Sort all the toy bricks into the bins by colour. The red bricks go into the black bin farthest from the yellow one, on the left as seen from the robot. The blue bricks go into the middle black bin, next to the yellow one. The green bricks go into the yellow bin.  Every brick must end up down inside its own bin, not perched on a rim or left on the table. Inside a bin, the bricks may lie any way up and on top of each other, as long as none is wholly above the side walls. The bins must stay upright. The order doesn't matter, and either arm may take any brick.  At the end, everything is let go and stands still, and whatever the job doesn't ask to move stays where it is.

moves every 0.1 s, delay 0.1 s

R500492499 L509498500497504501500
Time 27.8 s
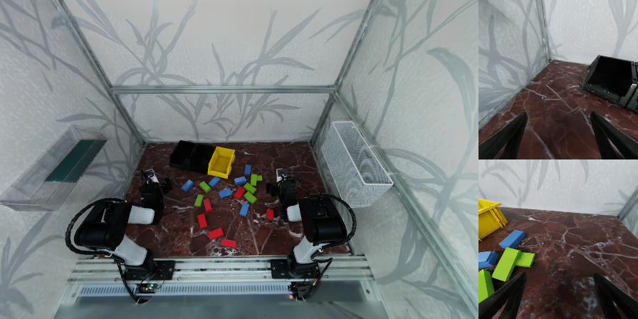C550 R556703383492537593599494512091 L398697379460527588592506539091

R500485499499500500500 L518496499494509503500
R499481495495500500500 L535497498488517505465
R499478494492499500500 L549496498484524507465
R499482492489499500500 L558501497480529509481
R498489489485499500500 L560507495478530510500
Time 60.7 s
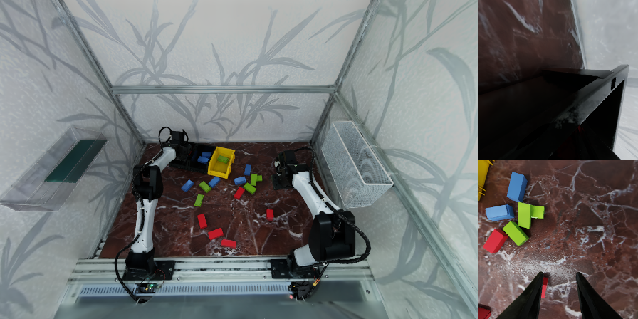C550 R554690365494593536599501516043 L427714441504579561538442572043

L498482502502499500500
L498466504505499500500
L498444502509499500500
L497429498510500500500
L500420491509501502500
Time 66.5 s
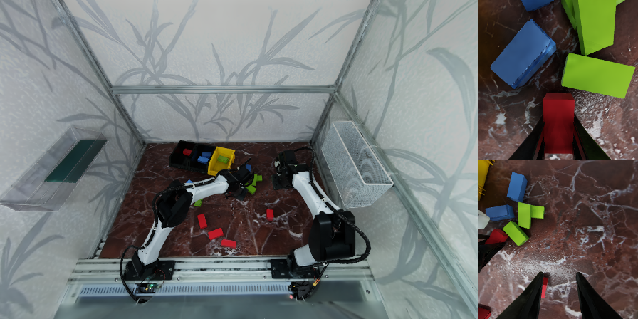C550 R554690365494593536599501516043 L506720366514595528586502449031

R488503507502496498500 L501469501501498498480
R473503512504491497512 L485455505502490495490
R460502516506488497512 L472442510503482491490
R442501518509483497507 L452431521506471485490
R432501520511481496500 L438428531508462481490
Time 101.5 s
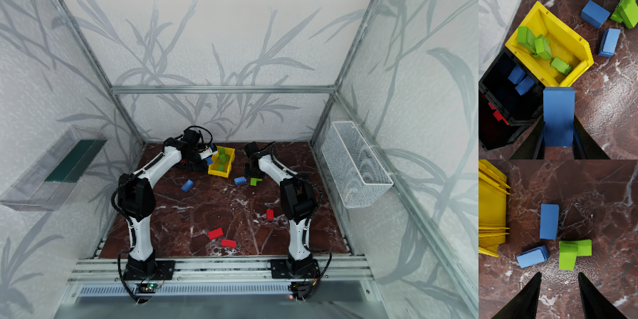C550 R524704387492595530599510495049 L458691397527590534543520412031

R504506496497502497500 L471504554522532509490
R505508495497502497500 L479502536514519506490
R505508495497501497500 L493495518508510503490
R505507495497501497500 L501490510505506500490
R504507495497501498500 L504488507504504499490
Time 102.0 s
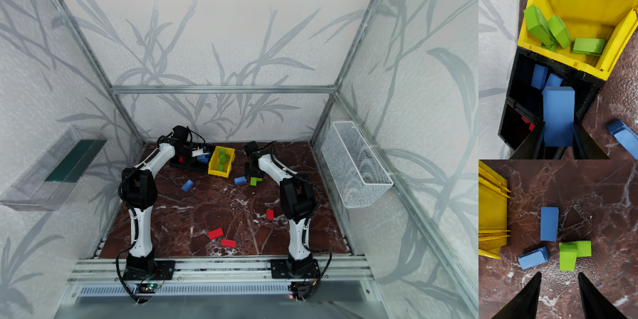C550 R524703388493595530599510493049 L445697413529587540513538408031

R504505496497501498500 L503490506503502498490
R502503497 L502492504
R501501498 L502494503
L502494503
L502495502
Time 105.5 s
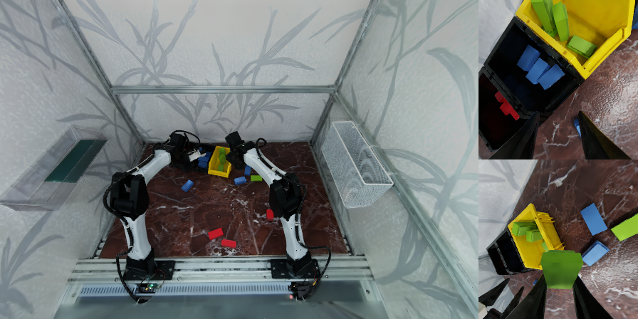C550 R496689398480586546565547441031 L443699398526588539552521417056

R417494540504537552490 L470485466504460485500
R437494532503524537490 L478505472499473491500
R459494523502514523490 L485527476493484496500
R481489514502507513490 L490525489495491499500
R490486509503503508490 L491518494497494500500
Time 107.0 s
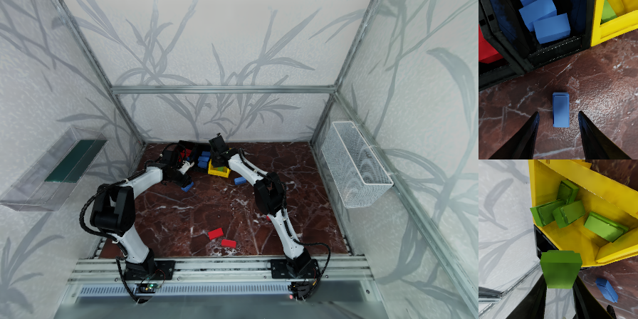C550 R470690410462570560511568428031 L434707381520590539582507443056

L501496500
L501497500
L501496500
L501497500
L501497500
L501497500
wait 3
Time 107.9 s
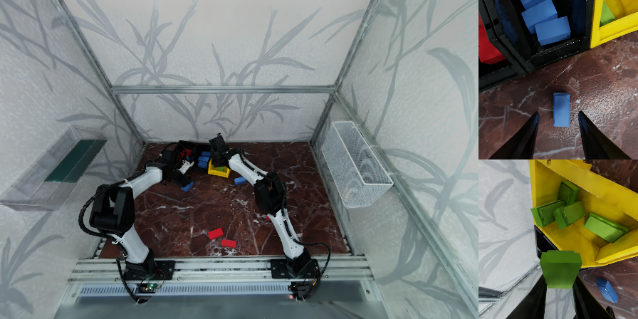C550 R470690411462570560511568428031 L434706382520590540582507443056

hold
R502512500498500498490 L500510498497500500500
R502524501496500497490 L500519497495500501500
R504542502493501495490 L500533494491500501500
R507560503490501493490 L499548491487500502500
R506560502490501493490 L498550489486500502500
R505548500492501495490 L498544489487500502500
R502525499496500497490 L499534491490500501500
R500511500 L499529492491500501500
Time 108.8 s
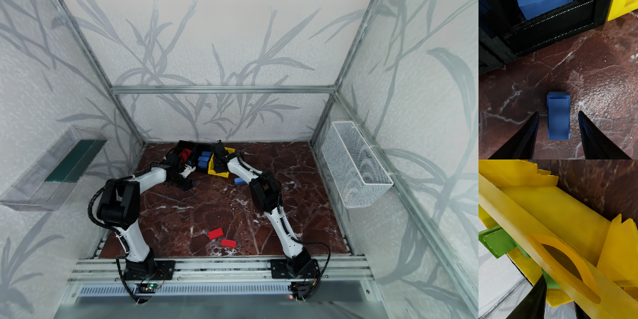C550 R472708411467578554515560422031 L434716379518594530582503443056

R499509500498500499514 L499527493492500501460
R499510500498500499513 L500524493493500501460
R499510500498500499512 L500519494494500501471
R500510500 L500518495495500500479
R498483502502500502500 L499490494497501500479
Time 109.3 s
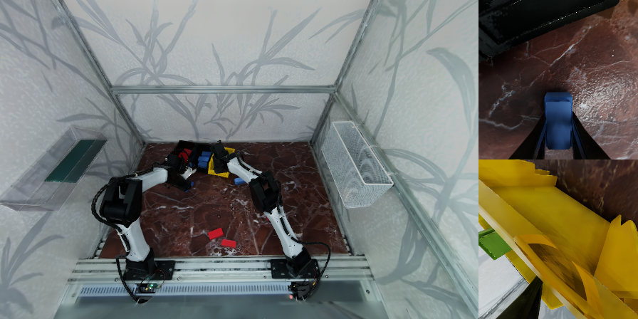C550 R472708411468578554515560422043 L434720378518595527582501443031

R497455503506500505500 L499461492499502500479
R500433501509499505500 L504435498502509501490
R503412498511498504500 L509413509506515501490
R513401497514493498513 L517429533512527503490
R523403497515489490513 L522460544512537506490
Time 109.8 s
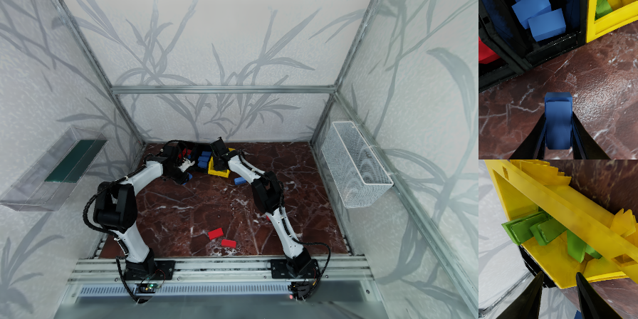C550 R472701410466576555515563423043 L434704381518593531579505439031

R538431497515482477507 L530488563520548512490
R549459496514478465500 L537503580528555516490
R561499493509470453500 L539513584530551517490
R566523490505465445500 L539510587531546515490
R568536489500460443500 L527507564522530510490
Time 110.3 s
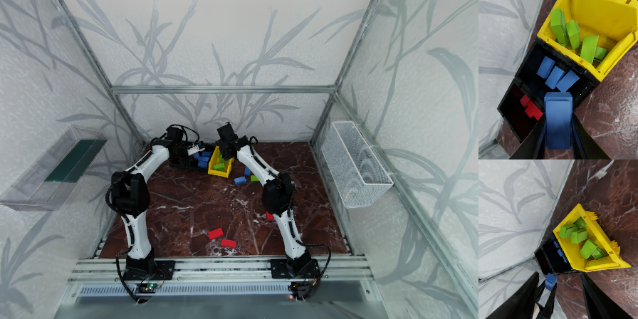C550 R486677411471573562552566446056 L443691412528583548532539414031

R568540489497458443500 L515507541512517505490
R567550491492460450500 L507508517504508502490
R567565492487464454500 L505507509501504500490
R550557495488476468500 L505511504499503499490
R532545499491486481500 L505515503498503499490
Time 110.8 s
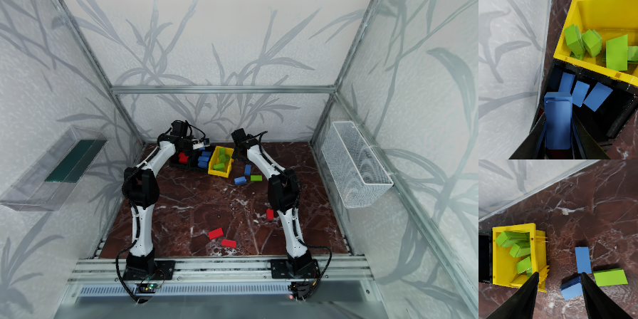C550 R511695409494588548596519479056 L447690426532577556513555417031

R514529499494493490500 L505515503497502499490
R506517498497497495500 L505515503497502499490
R501510498498498497500 L504513502498502499490
R501510498498500497500 L502510499
R501508499 L501504499
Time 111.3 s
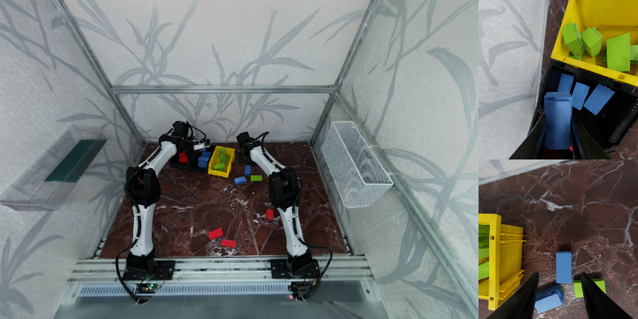C550 R518702410499590543599508487056 L448692427533577554512553416031

R501508499 L501502499
R500508499 L500502499
R500506498
R499501499 L499502500
R499498499 L500502500
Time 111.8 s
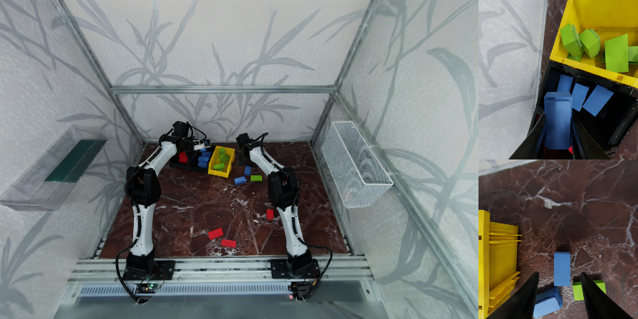C550 R519705409501591542599505486056 L448693426534577554512553416031

R499497500 L500502499
hold
hold
hold
L500498501
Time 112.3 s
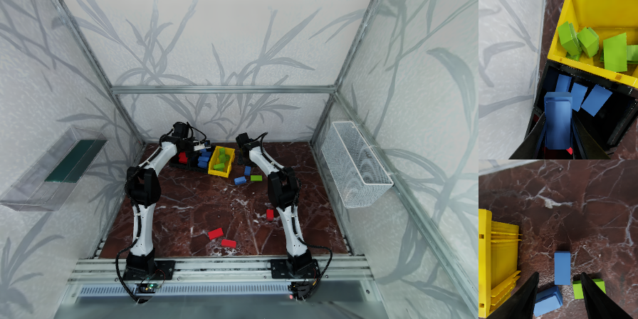C550 R518704409501591542599505486056 L448694426534578553512552416031

L500498501
L500498501
L499498501
hold
R500510499499500500500 L500510501498499500490
R501519499497500499500 L500522500495499501490
R502534496494500498500 L500539499492499501490
R503546494491500496500 L499554497489499502490
R503543494492500497500 L499550497489499502490
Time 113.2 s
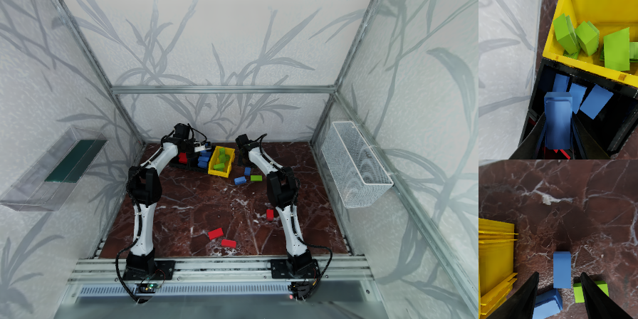C550 R518707409502592540599504486056 L448697426534579551511551415031

R503533494494500497500 L499539496492499501490
R502523495496500498500 L499522497495499501490
R502519496496500499500 L499509498
R502519496496500499460 L499506500498499500514
R502518496497500499460 L499507500498499500513
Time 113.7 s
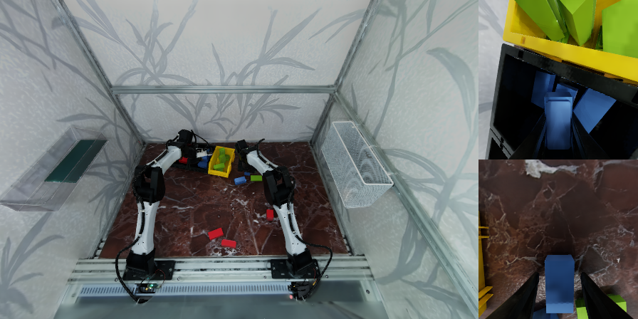C550 R519720407505595532599499486047 L448711425532584544511543410032

R503514496497500498472 L499506501498499500511
R504514496497500498479 L499505501
R504507497498500499479 L500479502503499499500
R503500498500500500479 L500453504508499499500
R503501498 L500434501509499498500
R503501498 L501415497510498498500
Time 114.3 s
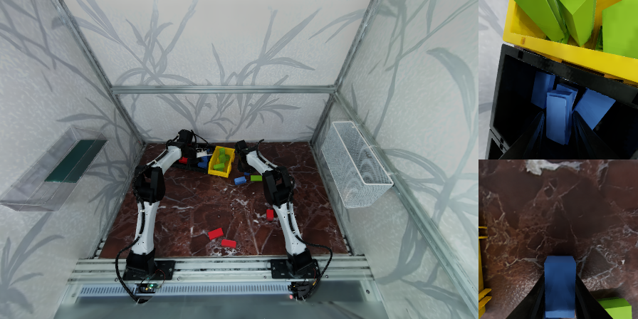C550 R518720407505595532599500486031 L448711425532584544511543410043

R503501498 L507414482507497497506
R503501498 L512425465502496497506
R503501498 L521446443497495497500
R503501498 L528465429494494496500
R503484496500499499490 L531484420491494496500
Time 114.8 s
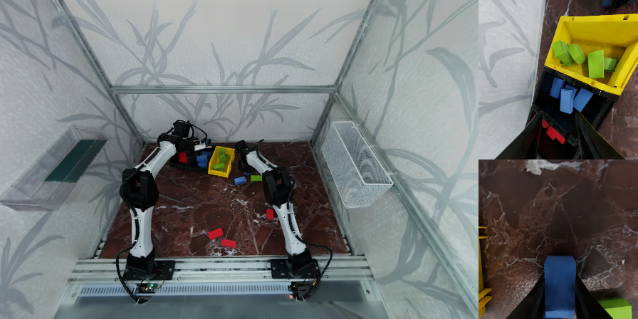C550 R518720407505595532599500486031 L451687419535579551514549414048

R502467494500498500490 L531488421492493495500
R490440491504491501490 L530491422492493496500
R479412491508484503490 L529494422492493496500
R457399490517472506490 L528498421491495497500
R438398487522462508490 L527502420491496498500
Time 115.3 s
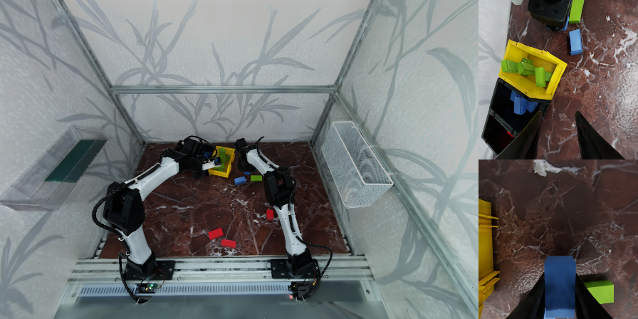C550 R519715405505595530599498490031 L466688384536585537516534407048

R426413480525454506490 L527505420490497500500
R420429479526449504490 L527507420490499501500
R417444480529446502490 L526508420491501502500
R415447482533445501490 L524511419491503503500
R412451486537446501490 L524512420493506503500
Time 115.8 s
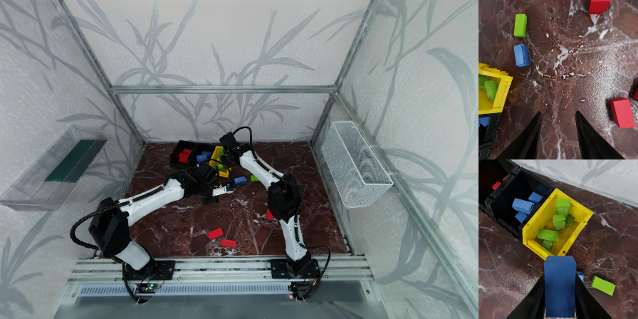C550 R493686397477584549591500541031 L480693350538590523511521403048

R408451489540446502490 L526512421495508503500
R408463500540452503490 L525517423496511505500
R411476510538458503490 L526521425497513505500
R427496526531470502490 L519517444498511505500
R442509536526478502490 L512515461498508505500
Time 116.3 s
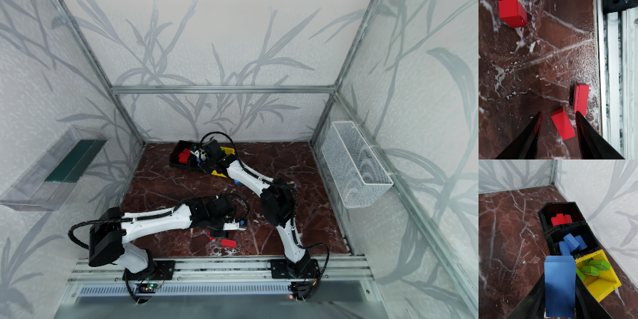C550 R458679393444562554548471583031 L494702312535593506487511401048

R469513550520488502490 L503510484499503505500
R487509561518494504490 L499504496500499503500
R497499554513498505490 L498500501
R502494539509500504490 L498498501
R497489517506499503490 L498498501
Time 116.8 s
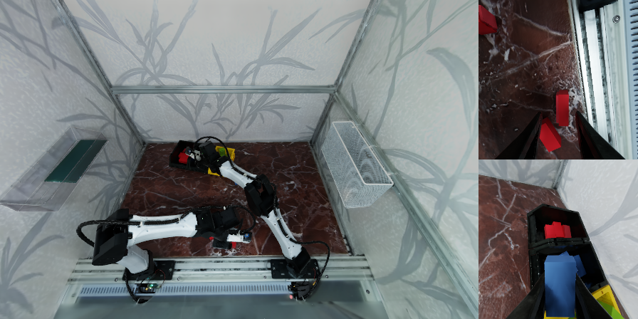C550 R449692409439556557538457582031 L496705305532595502481508402048

R491484505505497504490 L498498501
R488485500504496504490 L498499501
R489488500504496503490 L499498501
R490488501504497503490 L499498500
R490488501504497503490
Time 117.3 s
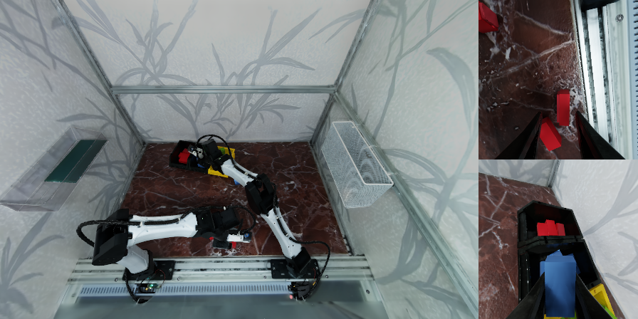C550 R452692414440554559540456580031 L495705305531595503482509402048

R491489500503497503490 L500498500
R493494500502497503490 L501498500
R496499500 L501498501
R499502500
R500502500
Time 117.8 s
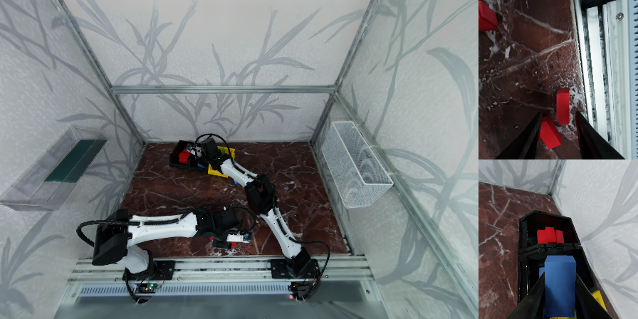C550 R449688414437550559539454580031 L495705305531595503482509402048

hold
R502502501
R501502500
R501502500
R502502500
R502502500
R502502500
R501502500
R501502500
R501502500
R501502500
R501502499
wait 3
R500497501
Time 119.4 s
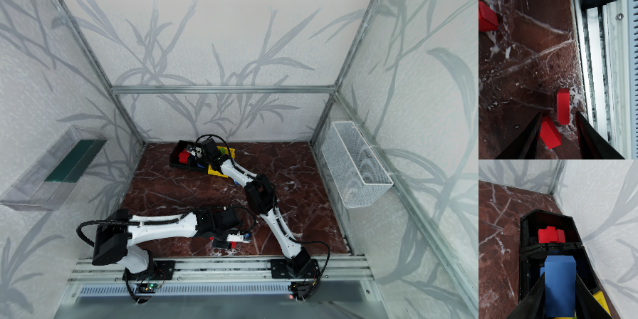C550 R449689414437551558538455581031 L495705305531595503482509402048

R500497500
R500509501499501499490 L499509499499500503500
R499520501498501497490 L497518499498500506500
R500538501495501495490 L494532497496500510500
R501553501493501494490 L490543496495500514500
R501549500494501494490 L490539496495500513500
R502536500496501496490 L490531497496500510500
R502518500498501497490 L492522497497500507500
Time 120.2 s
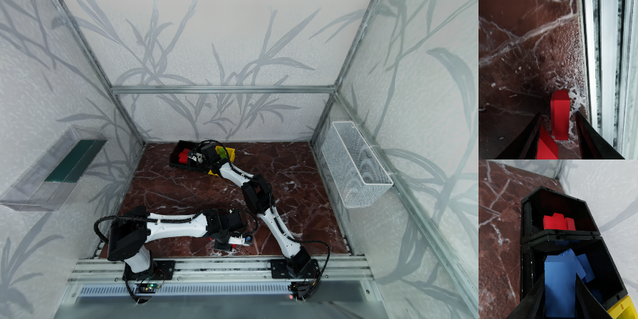C550 R449704414440558555536458583031 L493715304519598499482502402048

R502511501 L492520497497500506500
R501512501498501498514 L493518497498500506460
R501513500498501498513 L493517497498500506460
R501513501498501498511 L494512497498500504471
R502510501 L494511498498500504479
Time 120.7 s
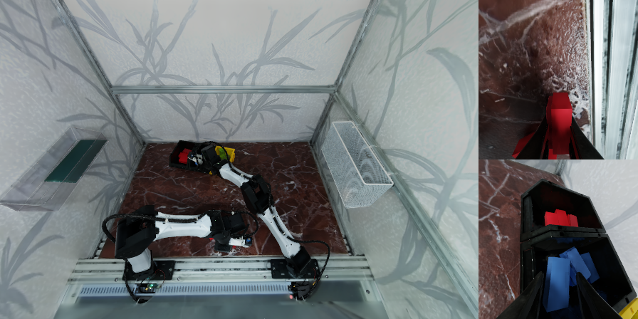C550 R449705414440558555535458583043 L492719304515599497482500402023

R502493501500501500500 L496492499499499501479
R501476501502501501500 L497473499500499499479
R503451499504500502500 L492459508501490497490
R506425498506500503500 L487448518502482494490
R518411496506499500513 L470449536502466493490
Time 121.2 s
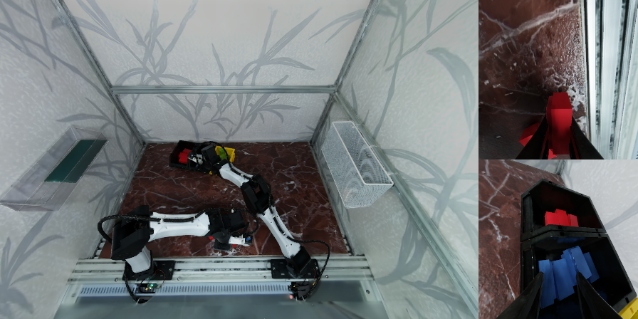C550 R449705413440559554535458584043 L492713305517599498484501401023

R528400495507498498513 L455457551500453494490
R548420486504496491507 L447466561499443494490
R567450480498495483500 L444474564499439493490
R584485473491492475500 L448477566499437490490
R591509468486490469500 L452476570501436486490
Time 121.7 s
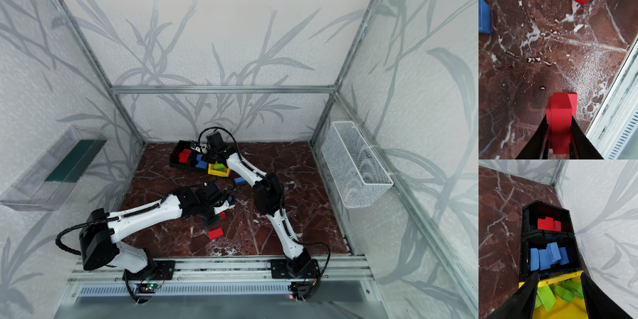C550 R463680411444561555529451583056 L479694327528595516545501411023

R591522466482488469500 L454477575502436484490
R589523464480487470500 L458476580505436481490
R586524463478487475500 L459480584506437480490
R584525462477488478500 L459487586505438481490
R581522464478491483500 L457491586505441480490
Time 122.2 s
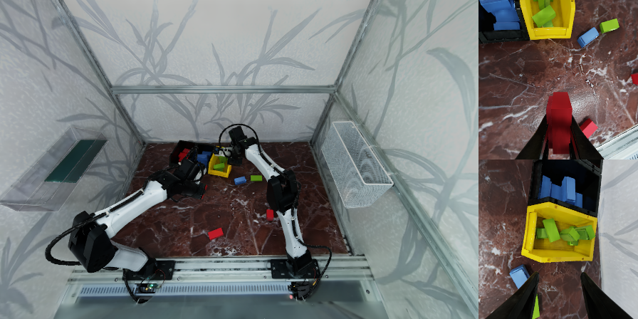C550 R498690405466587536505464593056 L461686355523589539595488471023

R579521466478493487500 L456490586507443479490
R569516468482497492500 L455486585510446478490
R559509472486500495500 L455482586512448478490
R538517477488500497500 L455485587513451478490
R521521485490500498500 L454490587512454479490
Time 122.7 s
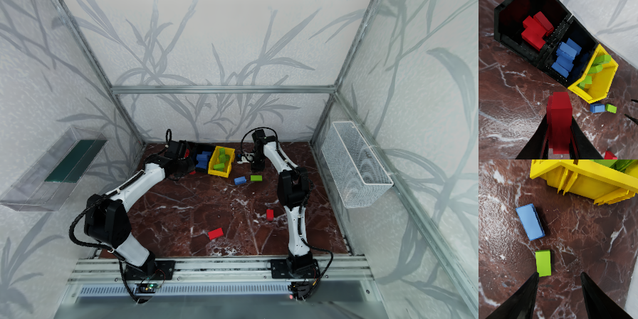C550 R528701399479597516501484599056 L445683388511582556587465535023

R506513488493499499500 L455497586512459481490
R500508489495498500500 L455501585511462482490
R500508489495498500500 L459508582510468485490
R500507488494499500500 L462512579509472488490
R500505489494499500500 L470519568507479492490
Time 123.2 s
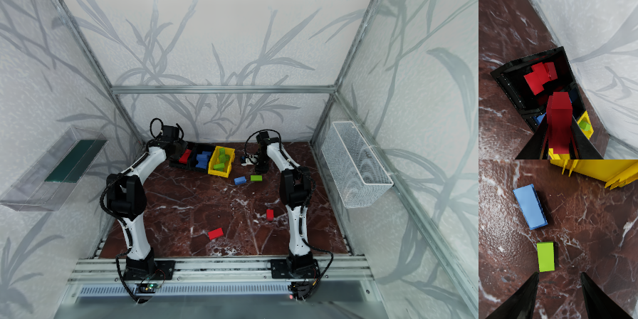C550 R531704399480597513501486599056 L431682418500575566556445562023

R500504489495499500500 L477525558505485495490
R499504491495499500500 L489523538503491497490
R499503492496499500500 L498518525502495499490
R500503493496500500500 L499512511501497500490
R499501496 L498506507
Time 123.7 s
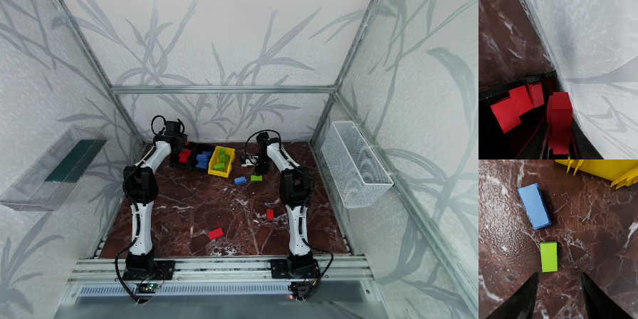C550 R531705397480597511500489599056 L425689440496571571540436566023

L496506504
L497506504
R499498502 L497506504
R499498502 L497506504
R499498502 L497506504
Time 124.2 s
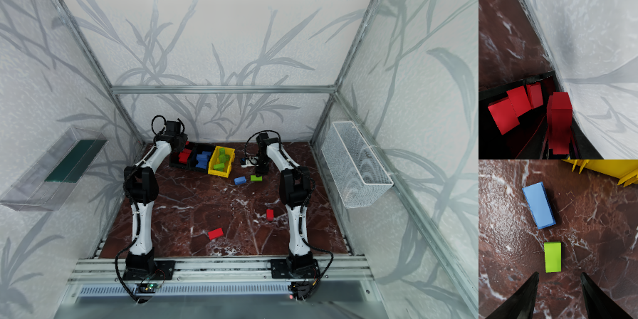C550 R531705396480598508500492600056 L425689441496570571540436566023

R499498502 L498505504
R499498502 L498503503
R500498502 L499500502
R500499502 L499497502
L500497501
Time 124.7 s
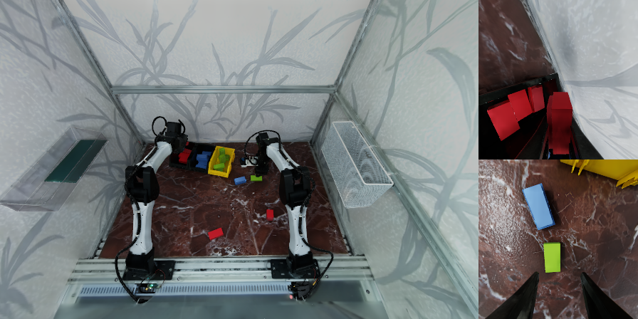C550 R531705396480598509500491600056 L424691441494570571539437567023

L500498500
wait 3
R501509500498500500500 L500513499497500500490
R501518499496500499500 L501525499494500500490
R502533496493500498500 L501546498491500501490
R502542493490500498500 L500563496487500501490
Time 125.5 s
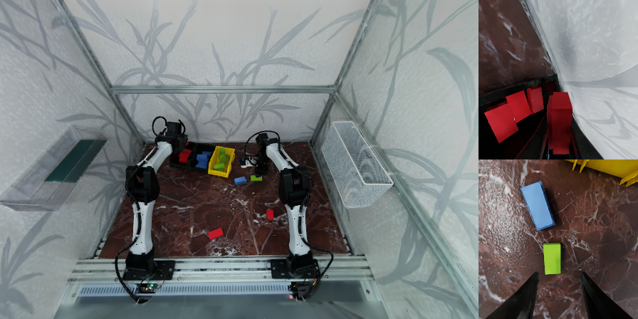C550 R531708396481598507500493600056 L424693442493571571539437567023

R503537492491500498500 L499560493487500501490
R503530492493500498500 L499548492490500501490
R502518494495500499500 L500524494494500500490
R502513494496500499500 L500508495497500500490
R502511494496500499460 L500505496497500500514
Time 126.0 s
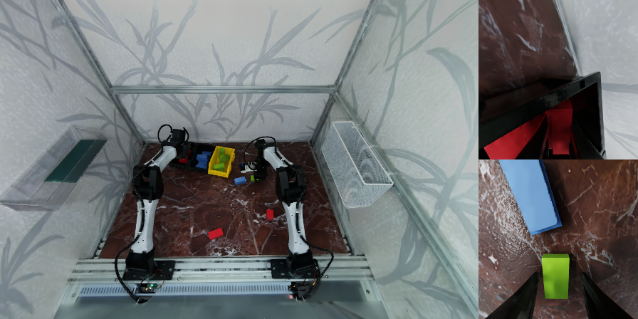C550 R531719394482598498500502600056 L424710441493577563540444573023

R502510495497500499460 L500505496497500500513
R502506495498500499463 L500504497498500500512
R503506494497500499470 L499504497
R503493493497500499470 L500482498501500500500
R503480491497500499470 L500459500505500499500
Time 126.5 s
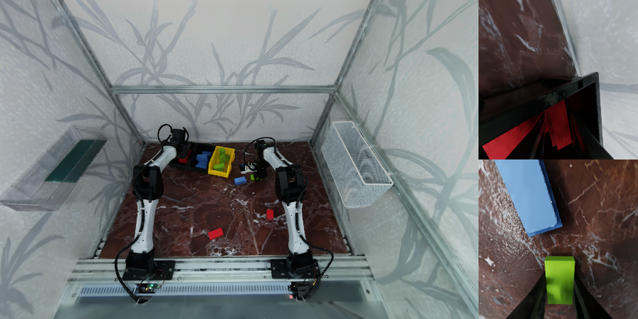C550 R531720394483598498500502600031 L424709442493577563540444573035

R498458492500501501490 L500438497507501500500
R492438495504502503490 L500421494509502500500
R477427501509504506490 L509421480506508503522
R464418505513506510490 L518429468502513506522
R442421515520509517490 L526444452500520510511
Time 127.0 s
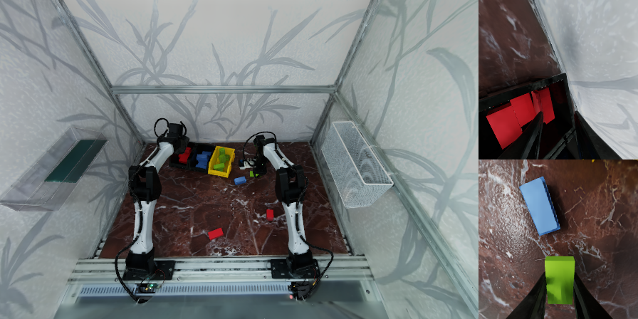C550 R528709395481598501502500600031 L425693441493573568541440568051

R427430521523512523490 L534463440497525514500
R421446522522513527490 L540483428494531517500
R421457523520512530490 L542488427496535518500
R424480521513510528490 L542494422496539519500
R426494522509509527490 L542496419496542520500
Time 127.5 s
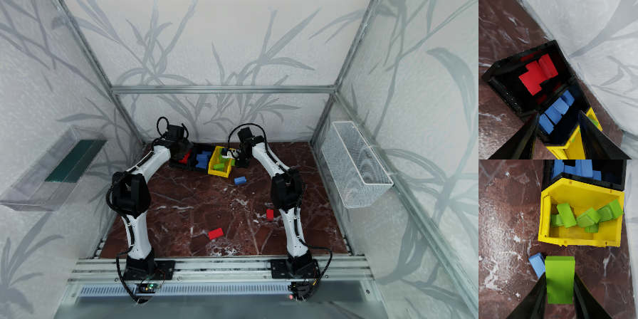C550 R500693400459589523515482597031 L437684416501577564570453554056

R432490523508506523490 L541501415496545521500
R438493521507502518490 L540506412495547521500
R461496516504501511490 L538513409494549521500
R480489513504502507490 L535517407492550521500
R494484510504502505490 L534520406493551520500
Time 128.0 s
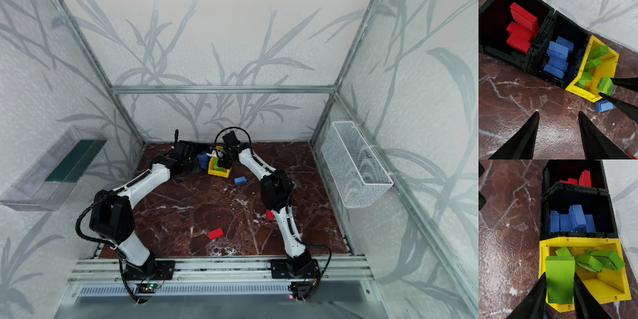C550 R477695403444578528522481596031 L452687383515583554597477509056

R498484510505502504490 L533521406493552519500
R499487509504501503490 L532522407495552517500
R499488508504501503490 L531521409496553516500
R499488508504501503490 L531521411498552514500
R500490507504501502490 L530520412498552512500
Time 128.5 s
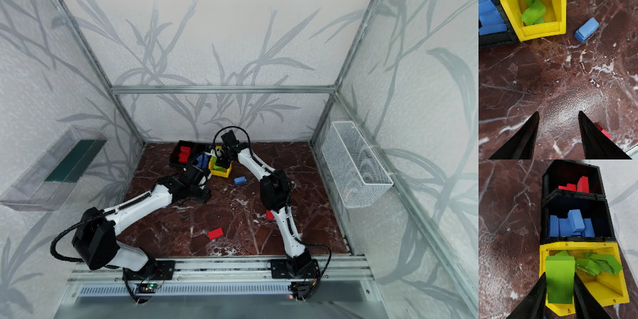C550 R476694404443577529523481595031 L467695349525589537585498448056

R500491506503501502490 L531519415499549509500
R500493504 L531519418500547506500
R500494503 L523521436499535506500
R500495501 L516522455497524506500
R500496500 L507514477498512503500
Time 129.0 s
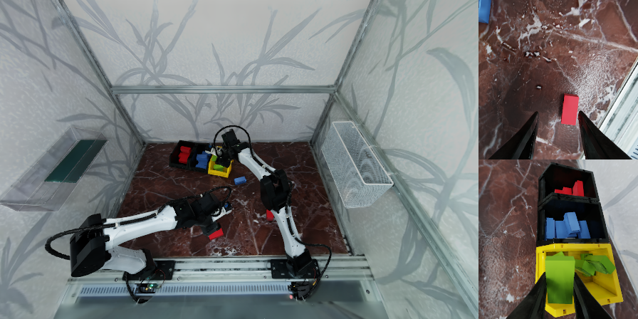C550 R476692406442575531524479595031 L480702320532593520542505409056

R500497499 L500511488497506503500
R500498499 L496506493498503501500
R500498499 L496505492498503501500
R500498499 L495505492498503501500
R500498499 L495505492497502501500
